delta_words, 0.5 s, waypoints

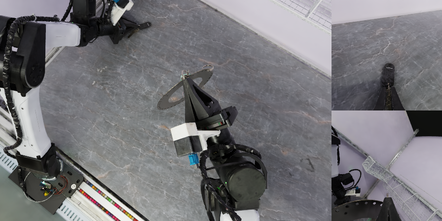R 42 419 166, -47 -37 80, 77 -62 17, 2. L -112 743 515, 78 50 38, 49 -10 -87, 6. Camera 769, 0 96 27, 100 0 0

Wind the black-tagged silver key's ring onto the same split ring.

R right 0 tipaway 0 close 2 L down 2 tipaway 0 close 1
